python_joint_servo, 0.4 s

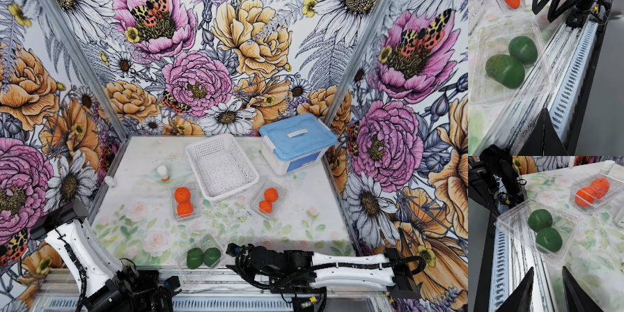R joints 83 33 13 -15 8 7, 52 -64 93, 23 79 -57, 95 -30 -2, 41. L joints -138 52 22 -43 -45 -68, -37 113 68, 32 -66 -68, -90 -44 0, 0. Camera -123 -68 867, 64 -1 -76, 0 -100 1
right.servo_j([1.455, 0.568, 0.218, -0.256, 0.131, 0.131])
right.gripper.move(0.041)
left.servo_j([-2.407, 0.907, 0.383, -0.755, -0.793, -1.178])
left.gripper.move(0.000)

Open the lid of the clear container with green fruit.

right.servo_j([1.458, 0.576, 0.201, -0.298, 0.164, 0.150])
right.gripper.move(0.040)
left.servo_j([-2.408, 0.900, 0.382, -0.755, -0.842, -1.182])
